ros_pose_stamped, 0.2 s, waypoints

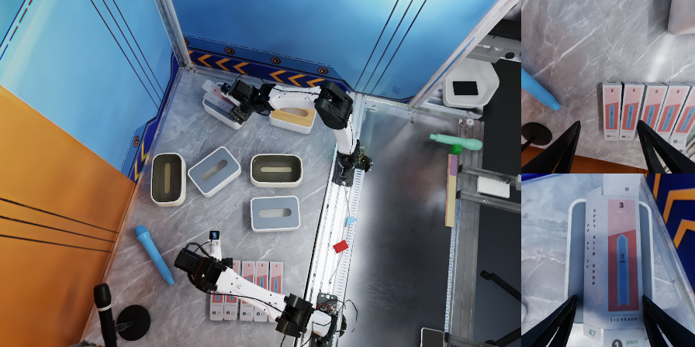R 465 -415 79, 46 -21 -86, -37 -93 3, 82. L 406 195 138, 8 -9 -99, -98 -17 -6, 76. Camera 250 190 1299, 6 -28 -96, -98 -20 0
right_pose: {position: {x: 0.4653, y: -0.4147, z: 0.0785}, orientation: {x: 0.948, y: -0.176, z: 0.256, w: 0.065}}
right_gripper: {position: 0.0815}
left_pose: {position: {x: 0.4060, y: 0.1949, z: 0.1384}, orientation: {x: 0.764, y: -0.643, z: 0.061, w: 0.009}}
left_gripper: {position: 0.0757}

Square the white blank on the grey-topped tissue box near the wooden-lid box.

right_pose: {position: {x: 0.4574, y: -0.4159, z: 0.0729}, orientation: {x: 0.952, y: -0.176, z: 0.240, w: 0.069}}
right_gripper: {position: 0.0717}
left_pose: {position: {x: 0.4059, y: 0.1949, z: 0.1383}, orientation: {x: 0.764, y: -0.642, z: 0.061, w: 0.010}}
left_gripper: {position: 0.0758}
